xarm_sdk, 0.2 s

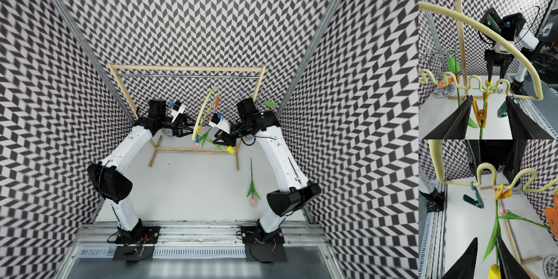R 337 -82 338, 18 74 -64, 97 -23 1, 32. L 381 18 370, -16 -98 -8, -98 15 13, 60. Camera -40 -53 795, 63 1 -77, 0 -100 -1
right.set_servo_cartesian([336.8, -81.6, 337.9, 179.4, -49.9, 77.4])
right.set_gripper_position(285)
left.set_servo_cartesian([380.9, 17.7, 370.4, 122.3, -81.4, -41.4])
left.set_gripper_position(537)

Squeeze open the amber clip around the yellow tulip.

right.set_servo_cartesian([324.1, -107.2, 318.4, 179.3, -50.7, 70.0])
right.set_gripper_position(294)
left.set_servo_cartesian([377.8, 20.4, 403.3, 116.0, -84.8, -34.1])
left.set_gripper_position(535)
